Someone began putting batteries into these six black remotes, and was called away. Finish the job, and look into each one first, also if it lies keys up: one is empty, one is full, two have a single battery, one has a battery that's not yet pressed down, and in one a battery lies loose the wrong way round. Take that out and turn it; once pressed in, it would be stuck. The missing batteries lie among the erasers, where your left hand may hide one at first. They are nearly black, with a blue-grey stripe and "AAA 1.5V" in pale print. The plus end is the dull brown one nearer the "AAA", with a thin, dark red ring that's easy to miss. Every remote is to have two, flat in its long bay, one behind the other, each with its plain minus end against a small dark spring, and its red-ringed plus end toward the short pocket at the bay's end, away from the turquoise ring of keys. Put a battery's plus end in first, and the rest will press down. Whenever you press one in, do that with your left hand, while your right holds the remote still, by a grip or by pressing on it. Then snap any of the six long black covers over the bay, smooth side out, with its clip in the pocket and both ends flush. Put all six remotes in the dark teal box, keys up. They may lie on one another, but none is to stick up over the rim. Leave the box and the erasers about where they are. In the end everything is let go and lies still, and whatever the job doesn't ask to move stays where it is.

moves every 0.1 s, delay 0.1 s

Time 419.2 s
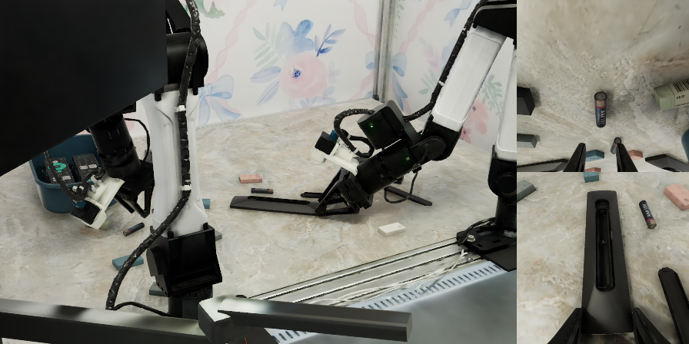C524 R533656567423561520524499597043 L454652550519593531419497559023

L500512500
L499513500
L499511501
L499512501
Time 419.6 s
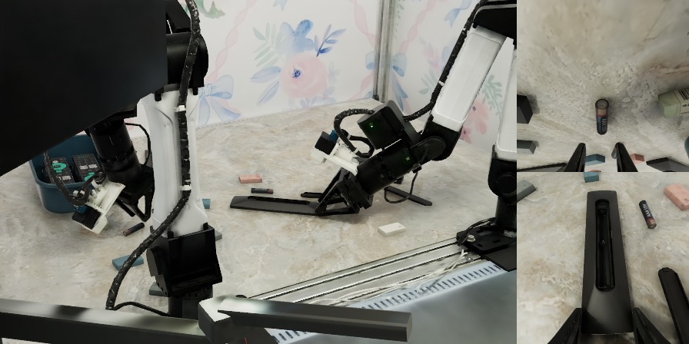C524 R533656567423561520524499597043 L454654550519593532419496559023

L499514500
L500517499
L500515499497500499500
L500512499
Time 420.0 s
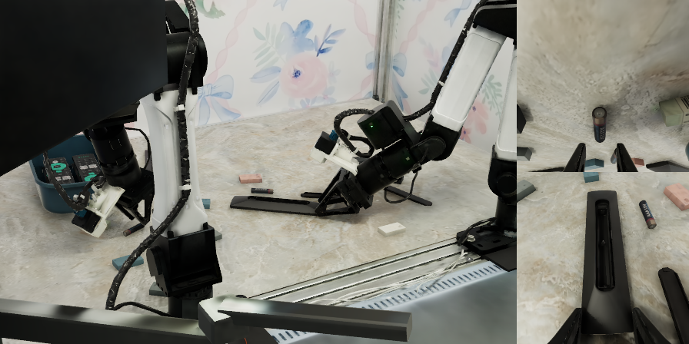C524 R533656567423561520524499597043 L454656550519593532419496559023

L500509500
L500508499
L501508499
L501508498
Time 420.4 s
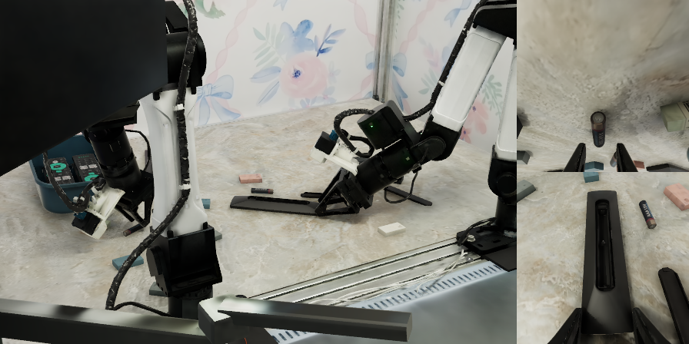C524 R533656567423561520524499597043 L454657550519593532419496559023

L501507499
L500504499
hold
hold
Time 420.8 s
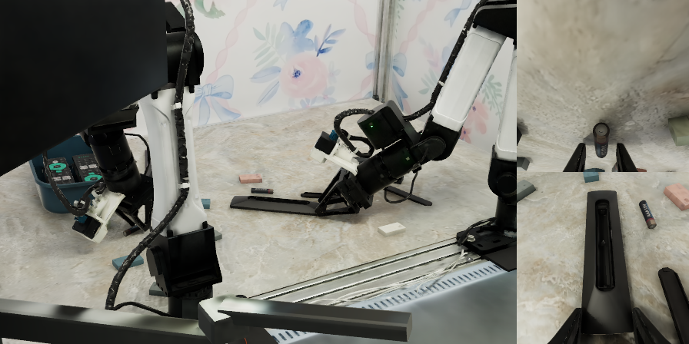C524 R533656567423561520524499597043 L454659550520593530419498559023

hold
L500500500500500500477
L500500500500500500477
L500500500500500500491
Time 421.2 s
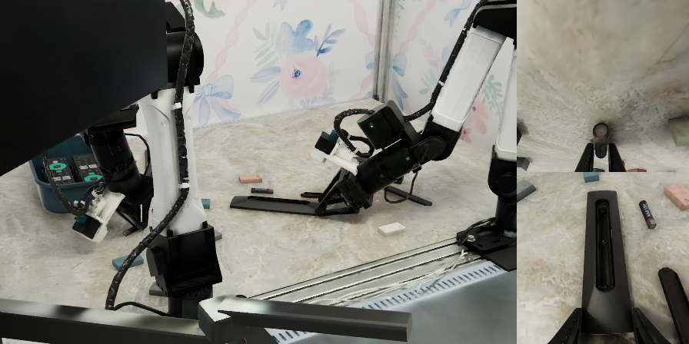C524 R533656567423561520524499597043 L454659550520593530419498559009

L500500500500500500492
L500500500500500500492
L506488502500502500492
L512476504500503499492
L523469507501509498492
L534465511503514498492
L532470509504514497492
